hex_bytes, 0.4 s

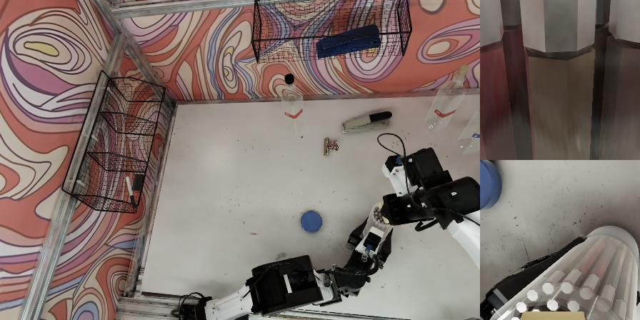R 178 850 263, -33 92 20, 94 29 18, 22. L 173 982 263, 54 1 84, 84 2 -54, 60. Camera 1064, -19 88 45, 98 21 0

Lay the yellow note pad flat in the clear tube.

7E07A984566280A792E0D800800800800800800853
